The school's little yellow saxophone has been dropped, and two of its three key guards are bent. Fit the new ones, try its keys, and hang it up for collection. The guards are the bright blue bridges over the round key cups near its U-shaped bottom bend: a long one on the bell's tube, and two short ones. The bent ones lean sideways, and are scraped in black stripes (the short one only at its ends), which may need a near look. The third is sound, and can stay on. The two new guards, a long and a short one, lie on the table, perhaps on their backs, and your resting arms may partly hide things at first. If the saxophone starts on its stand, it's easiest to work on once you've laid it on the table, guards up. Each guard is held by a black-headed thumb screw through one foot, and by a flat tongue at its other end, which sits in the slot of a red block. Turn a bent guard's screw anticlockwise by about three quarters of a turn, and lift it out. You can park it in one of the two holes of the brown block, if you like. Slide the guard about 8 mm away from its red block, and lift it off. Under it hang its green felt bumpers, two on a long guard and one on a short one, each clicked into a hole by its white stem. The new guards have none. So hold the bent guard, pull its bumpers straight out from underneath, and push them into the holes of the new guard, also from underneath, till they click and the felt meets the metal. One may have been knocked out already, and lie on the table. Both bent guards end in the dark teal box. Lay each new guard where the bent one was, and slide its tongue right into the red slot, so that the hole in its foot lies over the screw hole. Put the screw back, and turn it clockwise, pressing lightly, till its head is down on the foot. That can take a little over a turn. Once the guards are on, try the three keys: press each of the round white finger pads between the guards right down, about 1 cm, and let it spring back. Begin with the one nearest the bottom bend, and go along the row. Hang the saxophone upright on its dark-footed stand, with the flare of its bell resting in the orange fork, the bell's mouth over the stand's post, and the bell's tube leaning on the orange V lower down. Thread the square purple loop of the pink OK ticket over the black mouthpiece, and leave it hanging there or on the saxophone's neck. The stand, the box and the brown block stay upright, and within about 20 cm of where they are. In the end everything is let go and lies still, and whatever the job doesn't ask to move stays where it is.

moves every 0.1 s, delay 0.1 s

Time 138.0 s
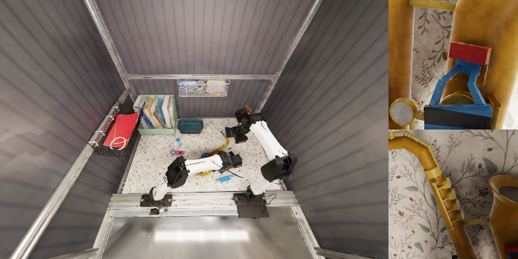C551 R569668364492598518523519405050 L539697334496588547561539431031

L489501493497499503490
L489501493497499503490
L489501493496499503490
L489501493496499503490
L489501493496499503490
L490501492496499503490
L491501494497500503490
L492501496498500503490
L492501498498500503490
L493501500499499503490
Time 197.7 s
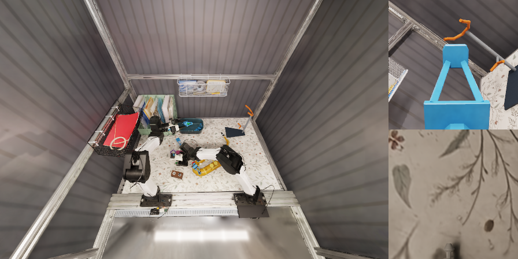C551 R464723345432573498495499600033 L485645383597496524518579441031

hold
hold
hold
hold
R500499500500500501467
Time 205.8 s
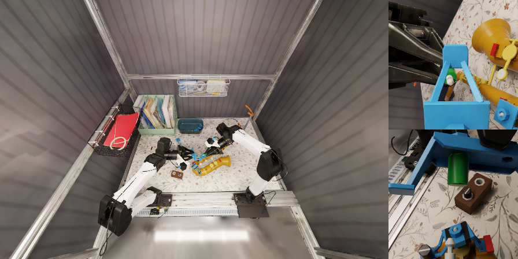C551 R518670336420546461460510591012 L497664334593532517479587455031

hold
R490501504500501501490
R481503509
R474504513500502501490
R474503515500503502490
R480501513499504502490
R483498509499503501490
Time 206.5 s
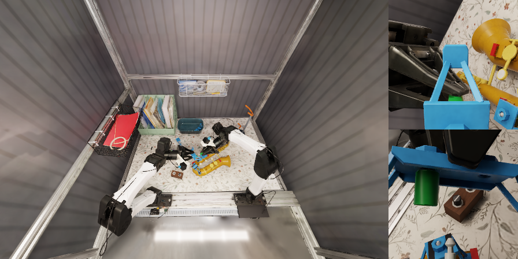C551 R511672339420546461460508591012 L497664334593532517479587455031

R484496506
R488496504
R490497502
R492497501
R492497500
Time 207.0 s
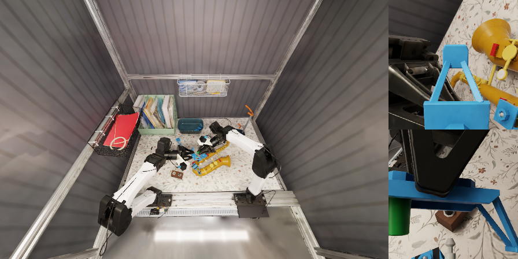C551 R506671340419545462461509592012 L497664334593532517479587455031

R491497499
R491497500
R491497500
R493497501
R496498502
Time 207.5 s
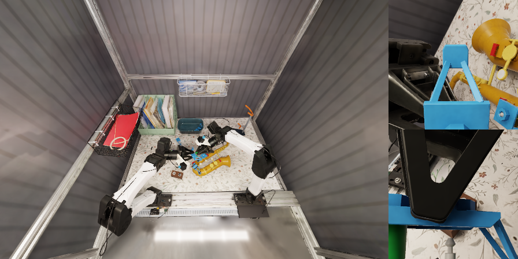C551 R503670339419545461461509592012 L497664334593532517479587455031

R497499502
R498499502
R498499502
R498499501
hold
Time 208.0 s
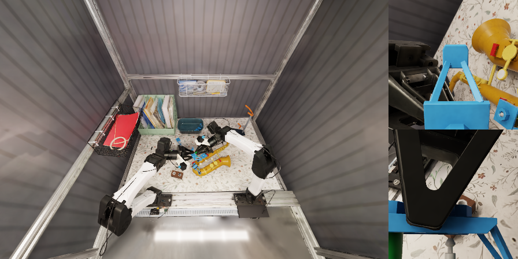C551 R503670339419545462462509592012 L497664334593532517479587455031

hold
hold
hold
hold
R499499501500501501490
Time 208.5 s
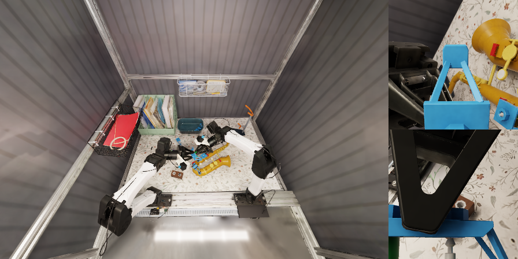C551 R502670340419545462462510592012 L497664334593532517479587455031

R498498501500502502490
R498499501
hold
R501500496
R502500495
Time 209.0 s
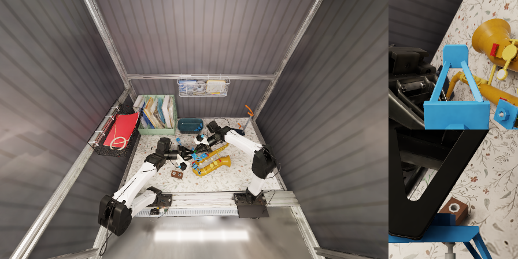C551 R501669341418544464464508593012 L497664334593532517479587455031

R503501495
R503499496
R502496497
R501495498
R501495498
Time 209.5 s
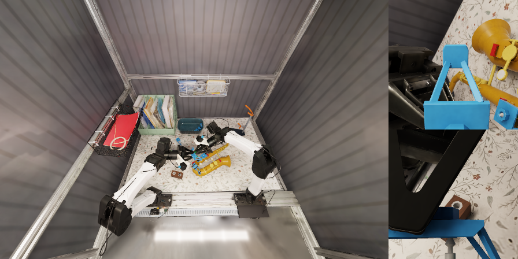C551 R502671340418544464464510593012 L497664334593532517479587455031

R501497499
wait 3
R499499499
R498499498
R497499498
R497498498
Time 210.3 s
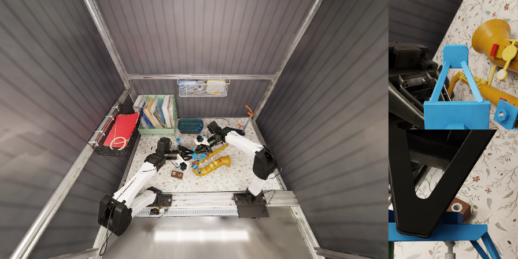C551 R502670340418544464464509593012 L497664334593532517479586454031

R496497498
R495497498
R494496497
R492494497
R491493497
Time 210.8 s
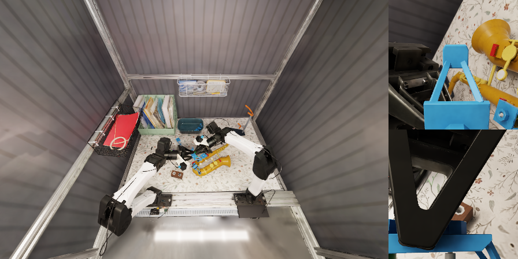C551 R501669339418544463464510593012 L497664334593532517479586454031

R490493496
R492494497
R492493497
R491491497
R491491497
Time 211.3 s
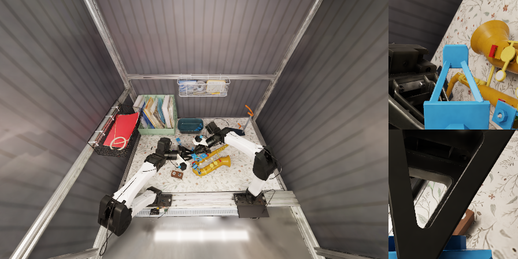C551 R499668338418543463464511593012 L498664334593532516479586454031

R491490497
R489488496
R488487495503499501490
R487485494503499502490
R500500500500500500490
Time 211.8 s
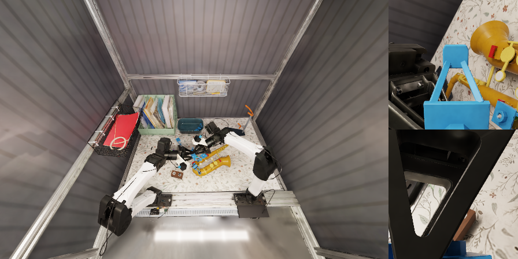C551 R499668338418544464466513593012 L497664334593532516479586454031

hold
hold
hold
R499500499500499500514
R499500499500500500508
R499500499500500500506
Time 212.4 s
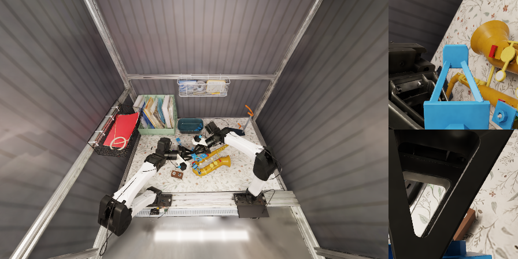C551 R499668338418545464467513593018 L498664334593532517479586454031

hold
L499502499
L499502499
L499502499
L499502499
L499502499
R506502504 L499502499
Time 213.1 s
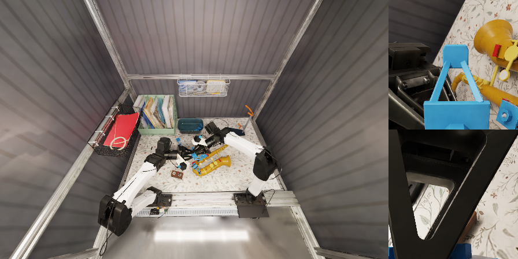C551 R498668338418544464466513593020 L498663334594531517479587455031

R513505507
R521507506
R526508504
R522506501
R519501497
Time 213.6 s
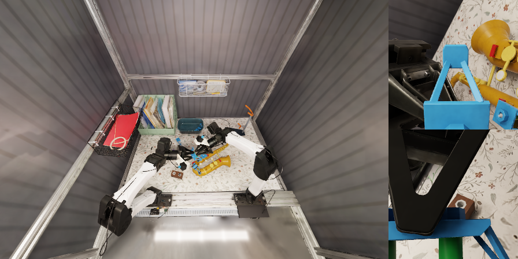C551 R503671339418545465467514593020 L497664334593532517479586454031

R516499495
R516499495
R515499497
R514500497
R513500497
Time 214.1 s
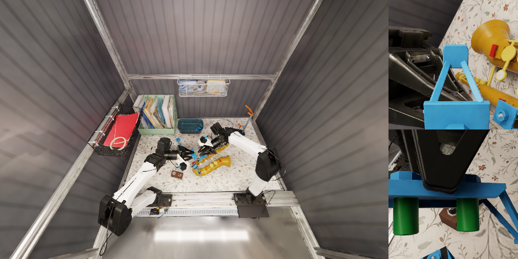C551 R508671338418545464466513593020 L497664334593532517479586454031

R513500496
R512499497
R509498497
R507498498
R505498498
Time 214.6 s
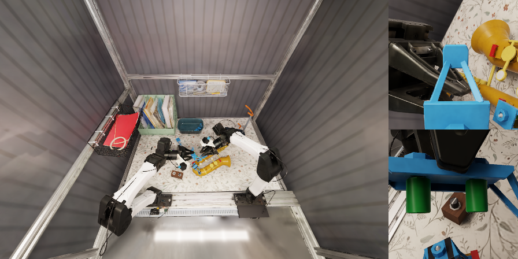C551 R511672338418545465466512593020 L497664334593532517479586454031

R504498499
R504498499
R504498499
R504499499
R502499499
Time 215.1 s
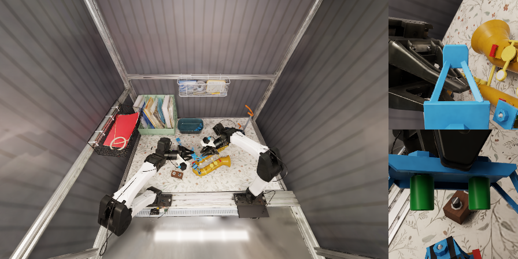C551 R512672338418545464466512593020 L497664334593532517479586454031

hold
hold
hold
hold
R498499498500500500480
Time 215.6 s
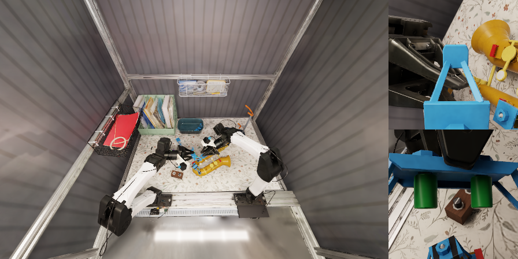C551 R512671337418544464466513593020 L497664334593532517479586454031

R496498496500499500480
R495497494501499501495
R495497496
R494497494
R492496494501499501500
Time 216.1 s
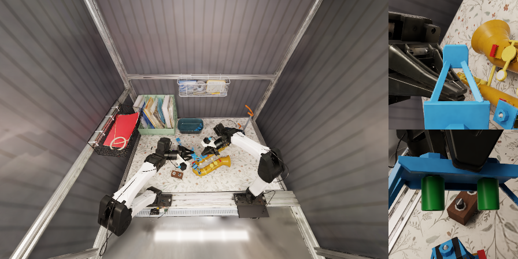C551 R512671336418544464466512593000 L497664334593532517479586454031

R492497494
R492496494501499501500
R492496495
R492496495501499501500
R491496495
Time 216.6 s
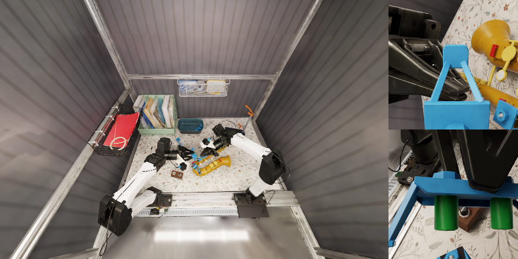C551 R510669334418544463464511593000 L497664334593532517479586454031

R491497495501499501500
R491497496
R491497497
R490497497
R489496497
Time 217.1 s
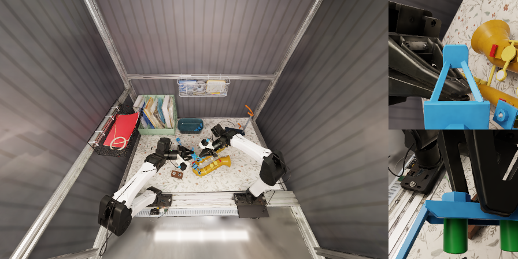C551 R508668332418543462463510592000 L497664334593532517479586454031

R489496498
R489496499
R490495499
R490494500
R490493500
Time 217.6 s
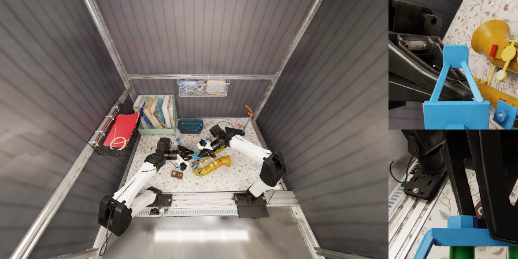C551 R506667330418542461462512592000 L497664334593532517479586454031

R488492499503500500500
R487490499504500501500
R486488498505499502500
R484485497505499503500
R500500500500500500500 L501499501
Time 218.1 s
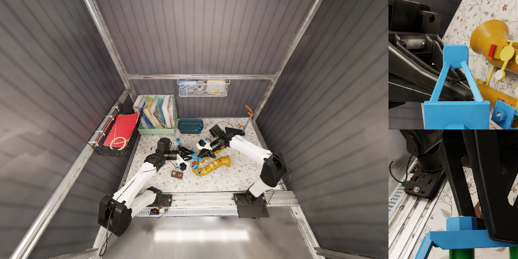C551 R505667330419544462465515592000 L497664334593532517479586454031

L501498501
L501498501
hold
R498499499
hold
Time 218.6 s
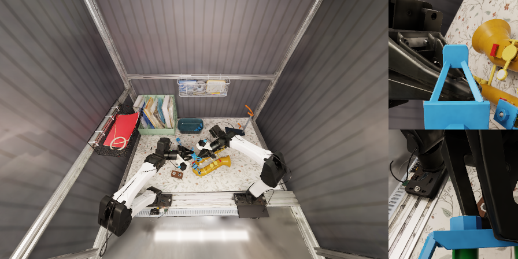C551 R505667329419545461465516592000 L497664334593532517479587455031

hold
R506502507500501500500
R512504512
R516505513
R513506512
R510507509
R508507509
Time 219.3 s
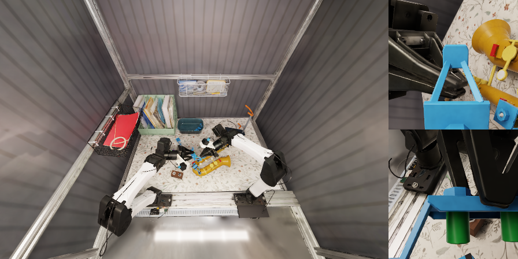C551 R510668332418543462465515593000 L497664334593532517479587455031

R508506510
R508505511
R507505509
R507505508
R507505508
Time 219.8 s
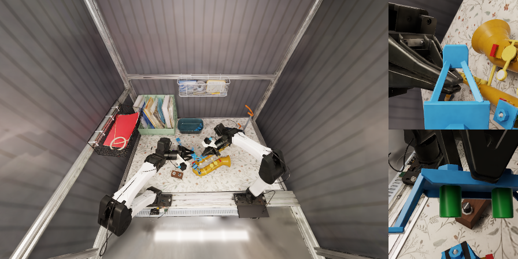C551 R513669334418543462464514592000 L497664334593532517479587455031

R505505508
R502504506
R500503504
R500503504
R500503504
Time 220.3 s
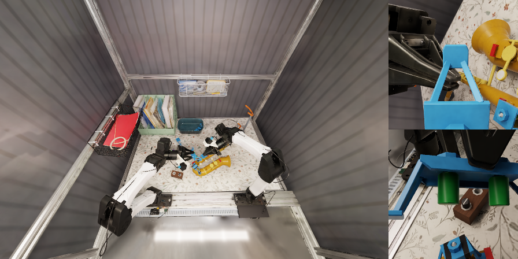C551 R514669335418543462464513592000 L497664334593532517479587455031

R500503504
R500503504
R500502503
R500502502
hold
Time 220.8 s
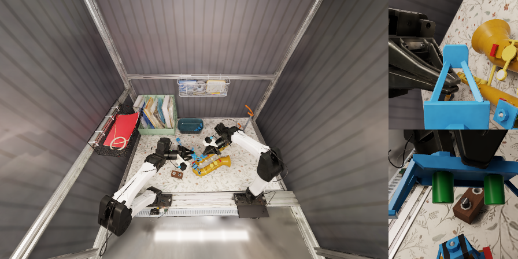C551 R514670336419543461464515592000 L497664334593532517479587455031

R501502501
hold
hold
hold
hold
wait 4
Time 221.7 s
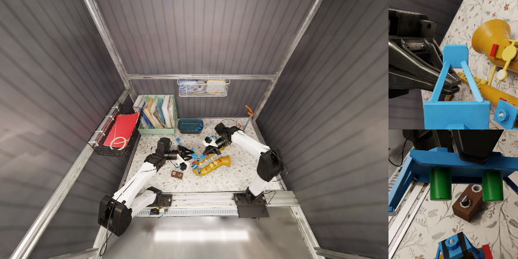C551 R514670336419544462465515592000 L497664334593532517479587454031

R510490495501503501500
R520480490501505503500
R526474486501507504500
R530469478501507505500 L504500503494499502490
R530470473500507506500 L507500506489497503490
R528474472498507506500 L509500507486496503490
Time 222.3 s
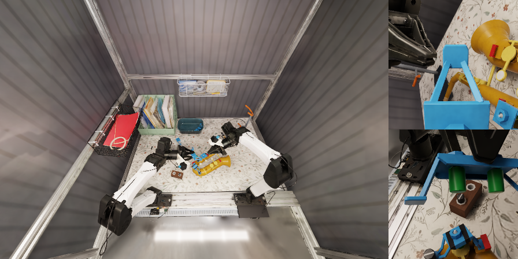C551 R523663335415544471472510595000 L498664334593533516478585453031

R527476469498507507500 L508502507484494504490
R526476467498507507500 L508503507482493505490
R524479467497507507500 L508503507483493505490
R523481464498507508500 L508504507482493506490
R523485460498508508500 L508506506482492506490
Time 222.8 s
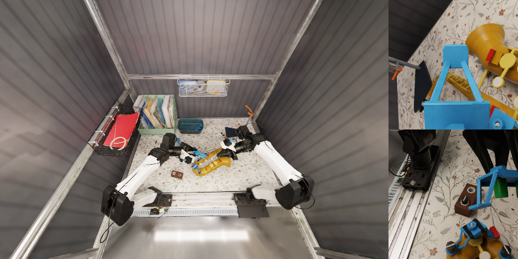C551 R534654325410540483483505598000 L503663338590540514477574437031

R521488460498508508500 L507507505482493506490
R519491458499508509500 L507507505482492506490
R517495457499509509500 L508507505482492507490
R515499458498509509500 L508507504483492507490
R508498470497505507500 L510508504482490508490
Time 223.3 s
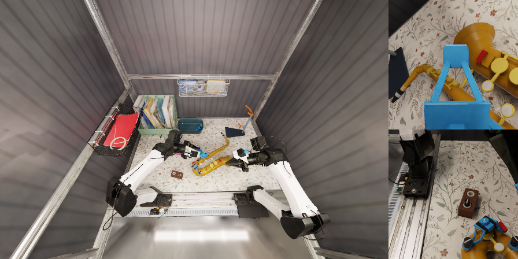C551 R543651311406534498498499600000 L507664340586550512478558422031

R502498483496501506500 L511510504480489510490
R498500493495498505500 L513511504478488511490
R498501496496498504500 L512512505478486512490
R498501496497498503500 L511514503478485513490
R498500496498498503500 L511515501478485514490
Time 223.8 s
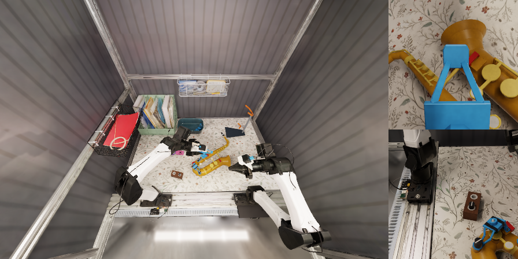C551 R545650306405530501501500600000 L514665342578562508482536408031

R499500496499499503500 L511515500479484515490
R499500497 L510516500479484516490
R499499498 L509518498480483517490
L509519497481482518490
L508520495483481519490
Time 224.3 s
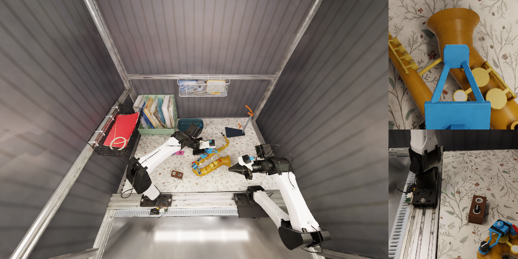C551 R545651305404528500500502600000 L521669342565576504494511401031

L507520494484481519490
L506520494486480520490
L505520494487480520490
L504521492488480521490
L502522491489479522490
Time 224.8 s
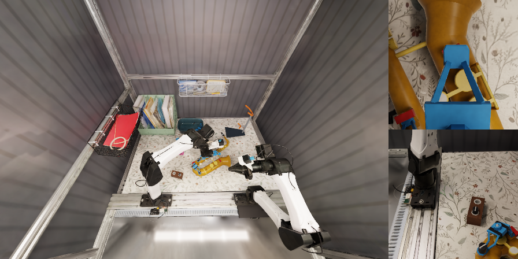C551 R545650305404527500501502600000 L528674340548588502514494401031

L501522490491479523490
L500522488493479523490
L498524487496479524490
L496525487498479524490
L492521492499483519490
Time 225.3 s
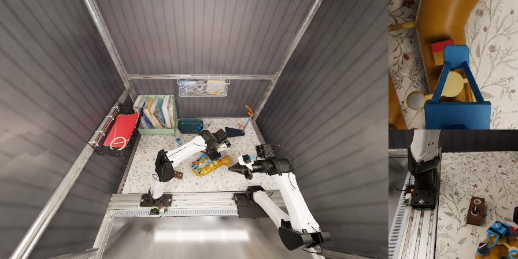C551 R545650305404527500501502600000 L534680335526596503537492407031

L488521496499488514490
L486519500500491510490
L488518501500494508490
L490520501500496507490
L492520500500498506490
